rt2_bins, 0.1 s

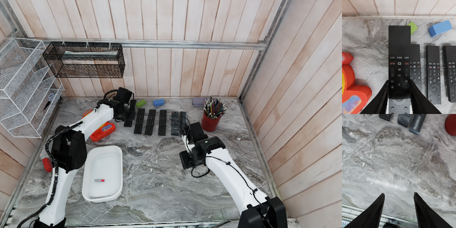R 282 -196 136, 30 11 -95, 34 -94 0, 60. L 565 117 69, 51 -8 -85, -2 -100 8, 41. Camera -86 -97 879, 64 -1 -77, 2 -100 3

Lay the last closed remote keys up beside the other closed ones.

0 128 128 128 128 128 128 93 128 128 126 129 128 128 180
